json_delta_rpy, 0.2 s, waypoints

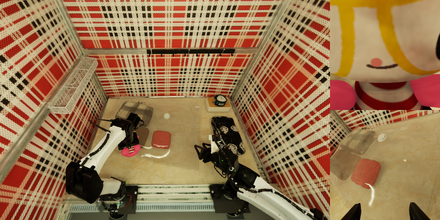R 200 -150 181, 78 50 -38, 35 -85 -39, 57. L 223 263 152, 9 16 -98, 38 -92 -12, 64. Camera -119 54 892, 63 -1 -77, -1 -100 0

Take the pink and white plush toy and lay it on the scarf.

{"right": {"position": {"x": 9.1, "y": 21.0, "z": 2.9}, "rotation": {"roll": -1.3, "pitch": -7.6, "yaw": 1.5}, "grip": 0.63}, "left": {"position": {"x": 18.7, "y": -36.3, "z": 9.0}, "rotation": {"roll": 0.5, "pitch": -2.7, "yaw": -0.9}, "grip": 0.25}}
